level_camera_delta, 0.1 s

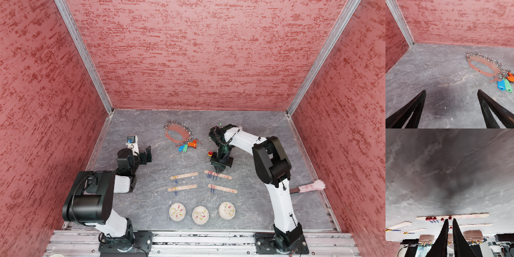R 141 860 429, -10 95 -29, 93 -1 -36, 8. L -249 783 513, 3 37 93, 100 -7 0, 92. Camera 882, 1 77 63, 100 -1 0

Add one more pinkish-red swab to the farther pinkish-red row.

R496469502505493501499 L500500500500500500501
